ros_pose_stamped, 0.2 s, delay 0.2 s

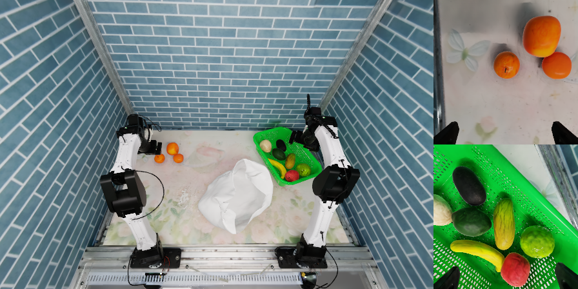R 472 -380 184, 29 -13 -95, -43 -90 0, 93. L 438 390 164, 36 0 -93, 0 -100 0, 94. Camera -111 74 889, 64 -2 -77, 0 -100 2
right_pose: {position: {x: 0.4722, y: -0.3795, z: 0.1836}, orientation: {x: 0.963, y: -0.216, z: 0.156, w: 0.034}}
right_gripper: {position: 0.0935}
left_pose: {position: {x: 0.4382, y: 0.3902, z: 0.1644}, orientation: {x: -0.983, y: 0.000, z: -0.184, w: 0.002}}
left_gripper: {position: 0.0936}

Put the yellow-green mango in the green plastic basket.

finished: true
